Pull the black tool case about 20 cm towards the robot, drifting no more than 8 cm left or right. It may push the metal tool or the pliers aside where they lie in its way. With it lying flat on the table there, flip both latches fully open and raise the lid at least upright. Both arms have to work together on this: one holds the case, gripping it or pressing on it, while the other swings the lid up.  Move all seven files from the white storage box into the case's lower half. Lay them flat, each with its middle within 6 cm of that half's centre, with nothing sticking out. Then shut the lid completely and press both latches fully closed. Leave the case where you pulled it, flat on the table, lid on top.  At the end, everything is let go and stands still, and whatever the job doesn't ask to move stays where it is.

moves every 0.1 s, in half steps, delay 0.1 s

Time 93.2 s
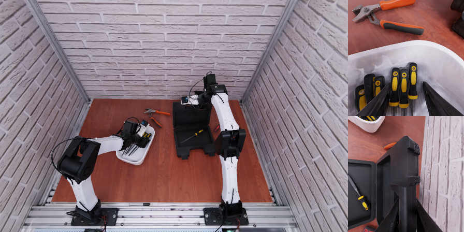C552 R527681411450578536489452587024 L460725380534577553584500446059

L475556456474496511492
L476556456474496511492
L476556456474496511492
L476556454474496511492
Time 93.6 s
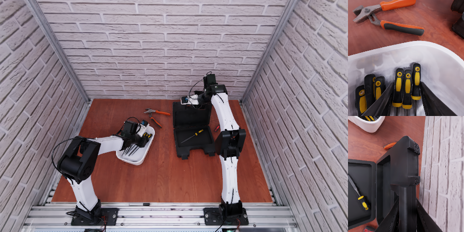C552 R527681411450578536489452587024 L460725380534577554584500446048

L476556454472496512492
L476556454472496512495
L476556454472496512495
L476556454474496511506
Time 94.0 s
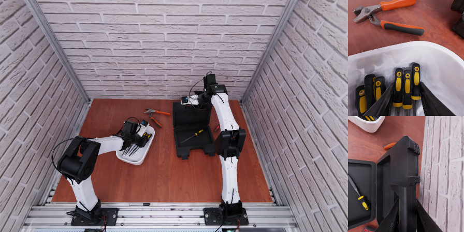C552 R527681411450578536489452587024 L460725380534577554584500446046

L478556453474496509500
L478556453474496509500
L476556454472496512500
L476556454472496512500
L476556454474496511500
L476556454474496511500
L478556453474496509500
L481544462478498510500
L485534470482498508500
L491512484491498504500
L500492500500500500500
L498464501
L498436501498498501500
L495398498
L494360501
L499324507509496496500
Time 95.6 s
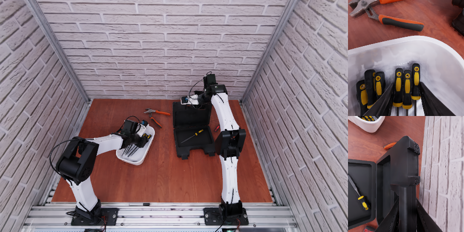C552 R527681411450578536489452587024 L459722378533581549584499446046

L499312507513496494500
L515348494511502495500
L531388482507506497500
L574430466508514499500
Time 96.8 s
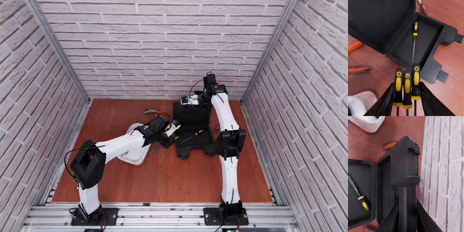C552 R527681411450578536489452587024 L504704367546579539561503421046

L661470565526528489500
L648470556523528492500
L633474545519528494500
L610482533514526496500
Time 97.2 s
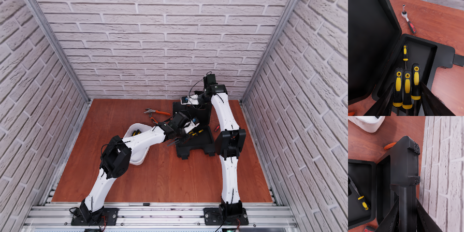C552 R527681411450578536489452587024 L530707377554575539549510414046

L592494526510524498500
L561522515504518498500
L538544507500514500500
L519546503498508501500
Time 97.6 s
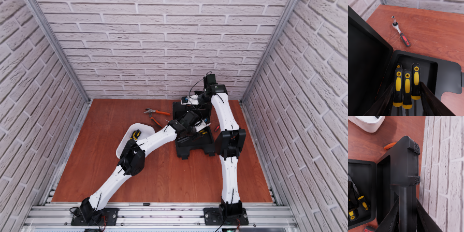C552 R527681411450578536489452587024 L544712381558574535540512409046

L518530505499506498500
L517506508503504497500
L510504509
L505510511
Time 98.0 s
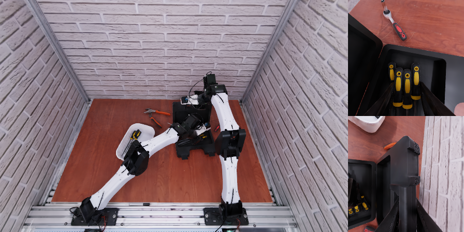C552 R527681411450578536489452587024 L546721381557575532537511408046

L504518514
L501516523502500495500
L499516527503500492500
L495516519
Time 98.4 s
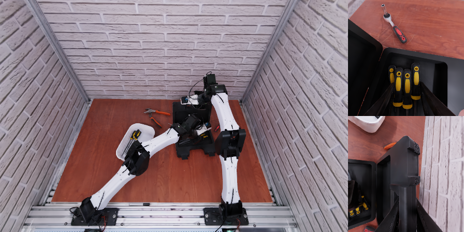C552 R527681411450578536489452587024 L547721382560573533536512407046

L493516518
L488518514
L486516513
L486516513
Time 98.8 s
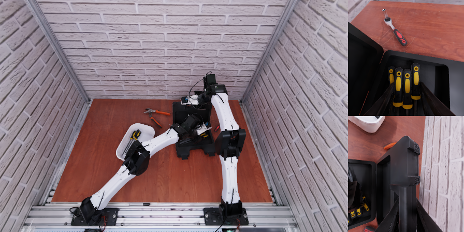C552 R527681411450578536489452587024 L548721383562571533535512407046

L486518513
L488516512
L489518509
L489516505
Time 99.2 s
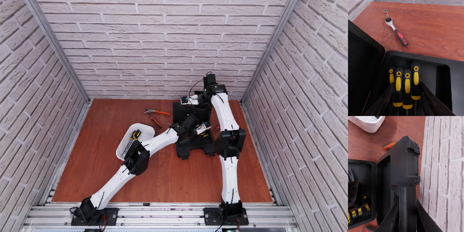C552 R527681411450578536489452587024 L548721383563571533535512407046

L490516502
L492516501
L491516500
L491516500
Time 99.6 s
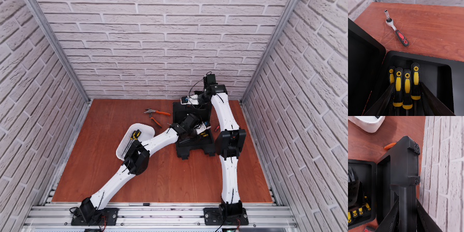C552 R527681411450578536489452587024 L548721384563570533535512407046

L496510500499500503514
L500502500500500500514
L499502498500500500509
L500500496
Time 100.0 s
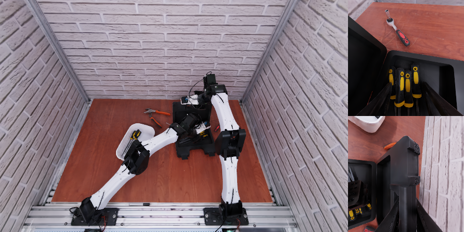C552 R527681411450578536489452587024 L547721385563570534536512407059

L502484488
L502462484
L493434479498500501500
L483408475
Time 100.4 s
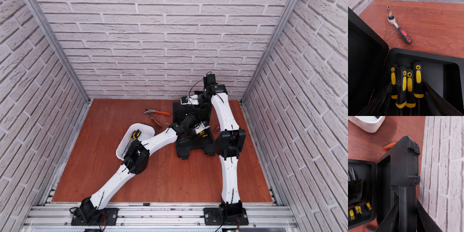C552 R527681411450578536489452587024 L546722386563570534536512408059

L455380463499498503500
L432352453505496502500
L409334452508486499500
L405318463513476490500
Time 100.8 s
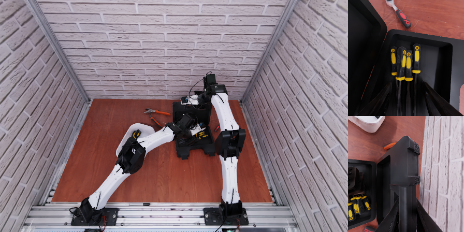C552 R527681411450578536489452587024 L535722379553580530538509408059

L397312473516466487500
L388316479517458484500
L381332482515452485500
L374346480513450486500
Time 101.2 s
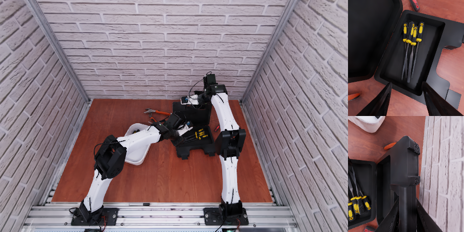C552 R527681411450578536489452587024 L513709372542583536552510415059

L365368486510448489500
L356390490509448492500
L351418503508448492500
L348440511507448495500
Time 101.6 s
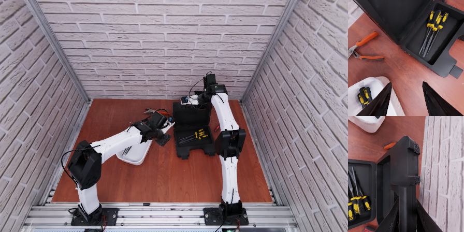C552 R527681411450578536489452587024 L487700369528585544572512431059

L352456520507450495500
L357464527509452496500
L370464528511458495500
L384460529513462494500
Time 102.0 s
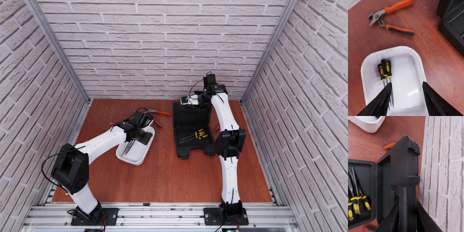C552 R527681411450578536489452587024 L459705371510589544587513453059

L422448527517472493500
L456440524518482492500
L491432519522492490500
L508430514522498490500
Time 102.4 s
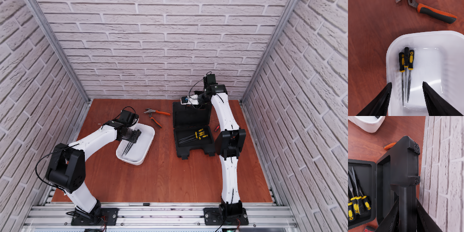C552 R527681411450578536489452587024 L442709374500591542594515468059

L516430513522500490500
L519426514524500490500
L520426515524500490500
L520426515524500490500
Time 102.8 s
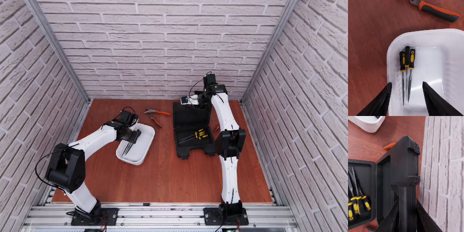C552 R527681411450578536489452587024 L442709373500591542594515468059

L515432515522500490500
L514448513517500493500
L511468510511500495500
L508486509
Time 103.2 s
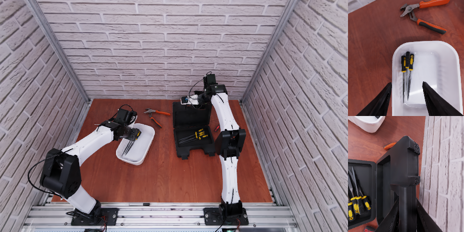C552 R527681411450578536489452587024 L443701374503587549594514470059

L503490507
L503492507
L502494506
L502496504
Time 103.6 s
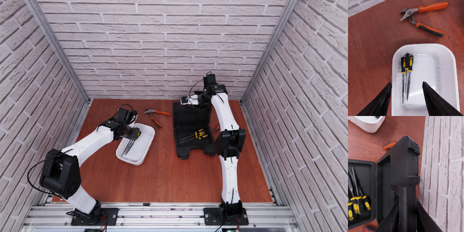C552 R527681411450578536489452587024 L444700375503586550595514470059

hold
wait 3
L502514504
L502524510499500503500
L508556523501498506500
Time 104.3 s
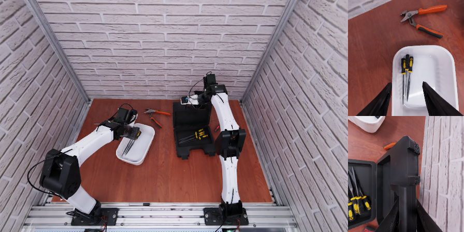C552 R527681411450578536489452587024 L444700376504586551595514471059

L512590532500496509500
L508610534497496508500
L497616529496496506500
L491592519
